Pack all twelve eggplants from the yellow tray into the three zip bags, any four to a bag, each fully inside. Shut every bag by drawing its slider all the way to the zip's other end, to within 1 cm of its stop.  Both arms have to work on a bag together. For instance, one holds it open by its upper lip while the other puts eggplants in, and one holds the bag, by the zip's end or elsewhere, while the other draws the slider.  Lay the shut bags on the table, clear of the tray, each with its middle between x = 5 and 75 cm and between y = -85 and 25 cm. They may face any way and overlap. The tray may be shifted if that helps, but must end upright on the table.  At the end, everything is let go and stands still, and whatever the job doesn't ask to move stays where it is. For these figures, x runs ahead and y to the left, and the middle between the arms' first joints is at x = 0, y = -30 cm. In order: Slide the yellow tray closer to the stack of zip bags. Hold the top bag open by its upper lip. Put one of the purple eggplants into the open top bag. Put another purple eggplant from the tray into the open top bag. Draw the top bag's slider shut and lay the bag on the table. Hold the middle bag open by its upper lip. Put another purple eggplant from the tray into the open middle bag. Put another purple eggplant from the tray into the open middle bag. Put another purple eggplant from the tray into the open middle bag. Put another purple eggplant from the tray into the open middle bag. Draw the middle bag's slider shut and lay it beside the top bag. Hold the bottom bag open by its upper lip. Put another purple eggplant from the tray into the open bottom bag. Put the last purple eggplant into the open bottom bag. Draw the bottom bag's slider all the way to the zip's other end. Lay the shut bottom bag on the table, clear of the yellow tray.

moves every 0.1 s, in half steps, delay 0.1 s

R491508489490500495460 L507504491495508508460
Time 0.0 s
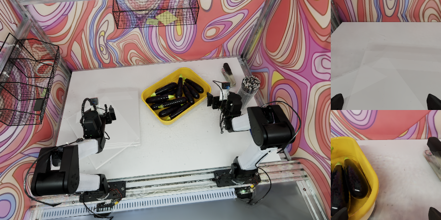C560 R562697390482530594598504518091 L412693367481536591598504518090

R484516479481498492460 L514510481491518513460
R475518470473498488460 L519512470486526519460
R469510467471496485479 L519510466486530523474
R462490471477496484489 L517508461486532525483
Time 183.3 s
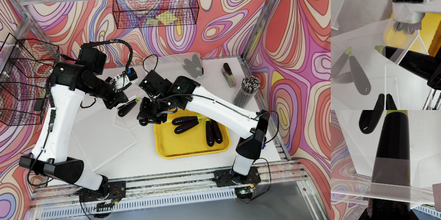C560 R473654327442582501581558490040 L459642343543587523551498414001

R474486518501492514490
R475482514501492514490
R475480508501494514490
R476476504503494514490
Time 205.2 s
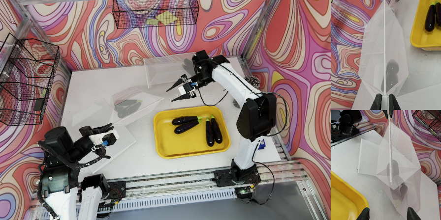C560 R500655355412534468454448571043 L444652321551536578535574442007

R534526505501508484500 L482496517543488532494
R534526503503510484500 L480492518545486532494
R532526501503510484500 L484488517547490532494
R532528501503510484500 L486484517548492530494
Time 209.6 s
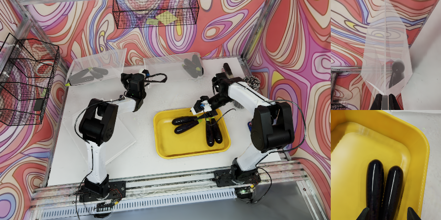C560 R528688349429569484457475587043 L436682411442516580517598492007

R528526498499502486500 L503562488497488484494
R526526496497502486500 L501554488497488486494
R524524496497502486500 L501546490499490488494
R524524498497502486500 L503546492499490490494
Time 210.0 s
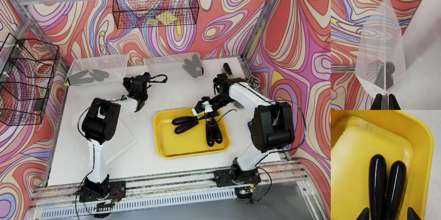C560 R530690349431571485457477587043 L437690410443523578526596490007

R524524496497502488500 L505546492499490492494
R524522498497502488500 L505542492499490494494
R522522496497500488500 L503538492499492494494
R522522498497500488500 L503534492501492494494
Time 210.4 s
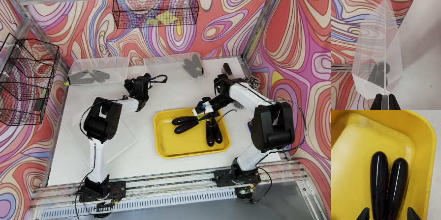C560 R532691349432572485457478588043 L438694410443527578531595489007

R522522496497500488500 L501534492501492494494
R520522496497500488500 L501530492500492496494
R518522496497500490500 L501526492500492498494
R518520496497500490500 L501520492500492500494
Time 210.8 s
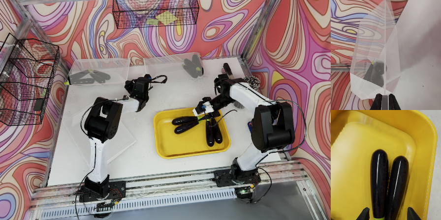C560 R532691350432572485457478587043 L439697410444530577534593489007

R518520496497500490500 L499520494500492502494
R518520496497502490500 L499520492500492502494
R514516495497502492500 L499518492500492502494
R508512497497500494500 L497518492500494504494
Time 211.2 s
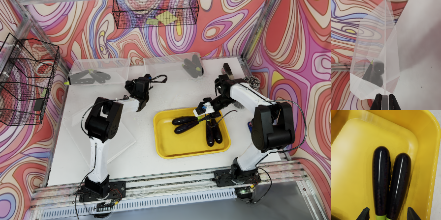C560 R534693349434574485457479588043 L439697411444530577535593490007

R504506500 L495514492498494504494
L493512493498496504494
L493510493496496504494
L492510495
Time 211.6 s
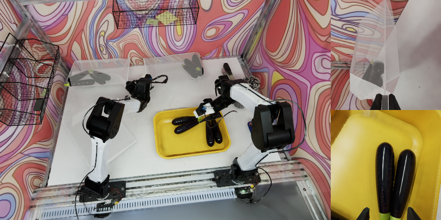C560 R535694349436575485456481588043 L439698410442528576535593492007

L494510495
R498496502 L496510496
R498496502 L500508498
R498496504 L500508498
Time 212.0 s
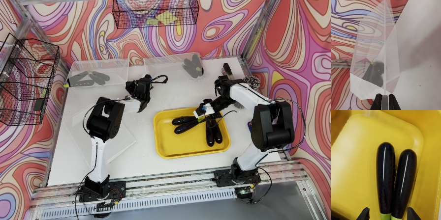C560 R535694349436575484456481588043 L439698410441528576535593493007

R498496504 L500508498
R498496504 L500508498
L500508498
L500508498
L500506498
L500506498
L500506498
L500506498
L500504498
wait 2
L522504500
L540506500
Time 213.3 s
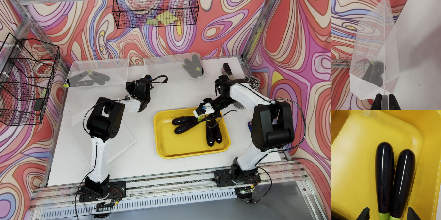C560 R534694349436575484456481588043 L439698410441528576535593492007

L548506500
L550504500
L546504502
L538502503
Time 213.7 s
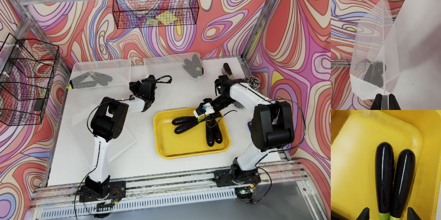C560 R534694349436575484456481588043 L444699409439528574533594492007

L534502505
L532502505500506496494
L534502507500506496494
L536500507500506496494
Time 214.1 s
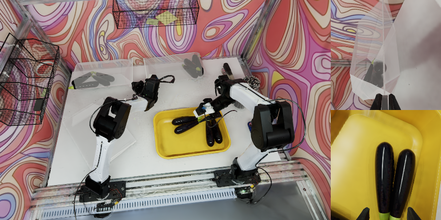C560 R534694349436575484456481588043 L447699409438527573532594492007

L538500507500508496494
L532502507501508494494
L524502506503508494494
L519502508503508494494
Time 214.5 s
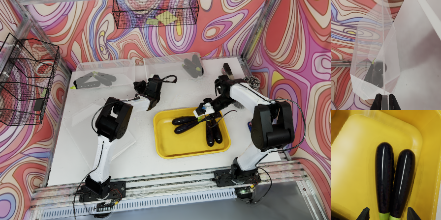C560 R534694349436575484456481588043 L450699409438527573531595491007

L517502508503508494494
L517502508503508494494
L517502508503508494494
L517502508503508494494
L516500505503506494494
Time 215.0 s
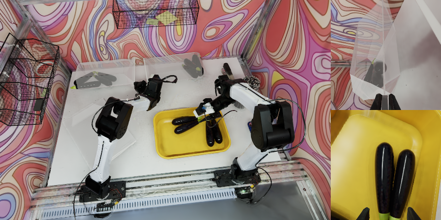C560 R534694349436575484456481588043 L450699410438527574532594492007

L512500505500506496494
L508500503
hold
hold
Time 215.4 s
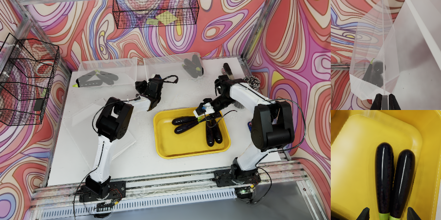C560 R534694349436575484456481588043 L452699410441528575534594492007

hold
hold
L498500500500500500519
L498500500500500500519
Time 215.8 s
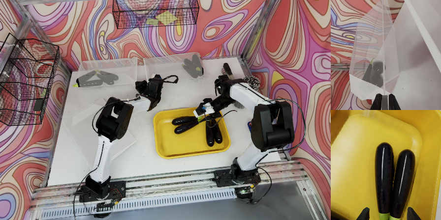C560 R534694349436575484456481588043 L452699411441529576534594491008

L498496500502498500514
L490478499510492499500
L488470501512490499500
L488470501512490499500
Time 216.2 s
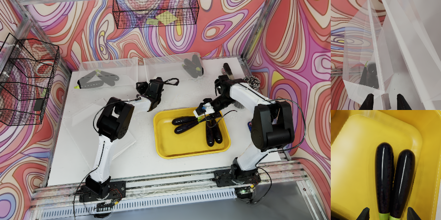C560 R534694349436575484456481588043 L454703410444533576533593484024

L495462488510490499500
L504454476508490499500
L515434467506494497500
L521410464507496495500
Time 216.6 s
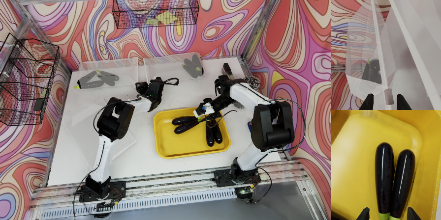C560 R534694349436575484456481588043 L453702408441531575532594486024

L511386471513498487500
L498378478520498482500
L475392486524498474500
L457412490527500468500
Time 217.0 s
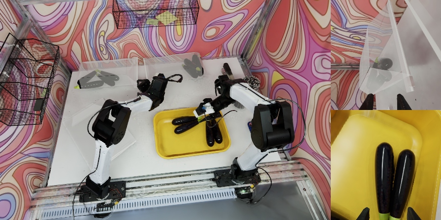C560 R534694349436575484456481588043 L457689404443530577536593491024

L434444496529500462500
L417460505534500459500
L441464509529502464500
L447468509531504465500
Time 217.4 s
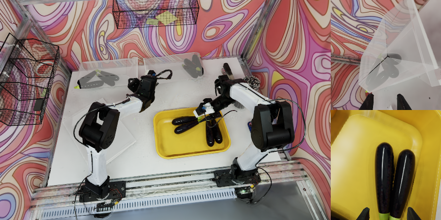C560 R534694349436575484456481588043 L446685402445530578548588500024

L447468509533506465500
L441472505533504465500
L429472506533502463500
L425472507536502461500
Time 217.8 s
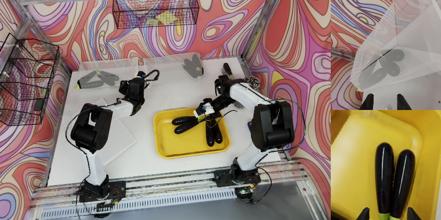C560 R534694349436575484456481588043 L435687401448531579558581507024

L429472506535504463500
L431472508535504463500
L431474508537504463500
L435474508535506465500
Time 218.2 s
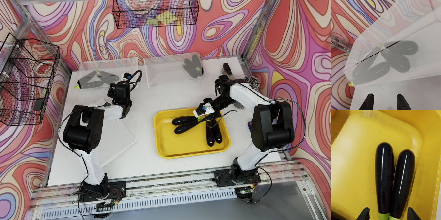C560 R534694349436575484456481588043 L421691400450531581569570516024

L433474506535506465500
L433474506537506465500
L437472507537504467500
L435476506535504467500
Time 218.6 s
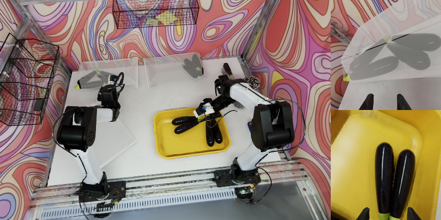C560 R534694349436575484456481588043 L407694399452531582578557524024

L433482508535504467500
L435490506531506469500
L433502504529506470500
L433512504525506470500
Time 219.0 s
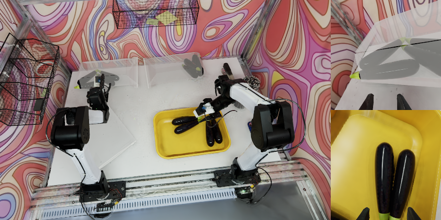C560 R534694349436575484456481588043 L394693398453526584584541534024

L436514502525506470500
L434510502525506470500
L434504502527506470500
L436502502525506472500
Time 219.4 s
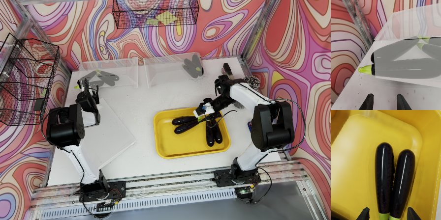C560 R534694349436575484456481588043 L381698396454526585588526539024

L457494508522506480500
L467486513521506484500
L472480518521506488500
L471480515521506488500
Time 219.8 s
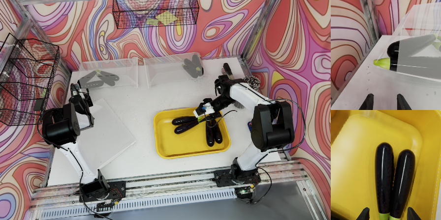C560 R534694349436575484456481588043 L372701395456526586590514542024

L465482511519504490500
L469482509517504491500
L477480512515504493500
L483480513514504495500
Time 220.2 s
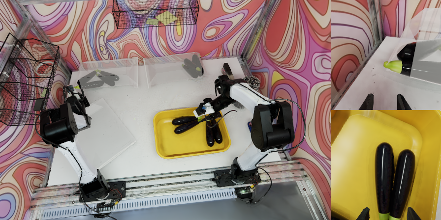C560 R534694349436575484456481588043 L367702394456525587590507543024

L481480512512504495500
L481484510512504495500
L479484510512504497500
L485486511510504499500
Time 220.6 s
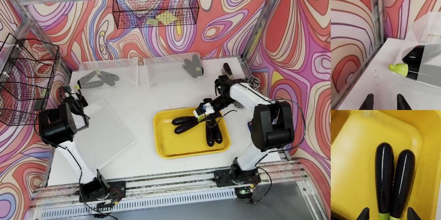C560 R534694349436575484456481588043 L365702395457524587590503544024

L491484511510504499500
L495480512510504501500
L495478512510504501500
L495478512508504503500
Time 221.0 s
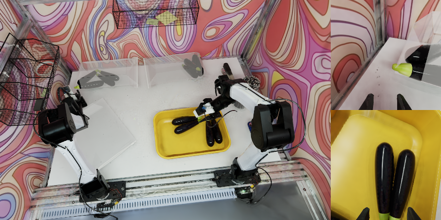C560 R534694349436575484456481588043 L364703395457524587590501544024

L495478512508504503500
L495482508508504503500
L498490504
hold
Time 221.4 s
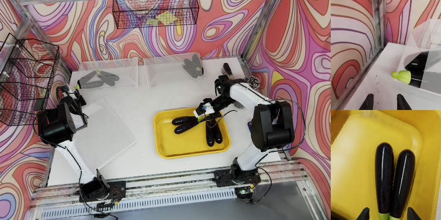C560 R534694349436575484456481588043 L363700396458520589590501543024

hold
hold
hold
hold
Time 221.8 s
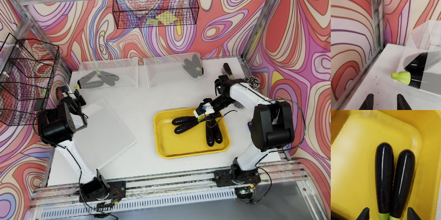C560 R534694349436575484456481588043 L363700396459519589591500542024

L489512513489494493475
L482520523481488490475
L478530526475486488492
L487540511475488488500
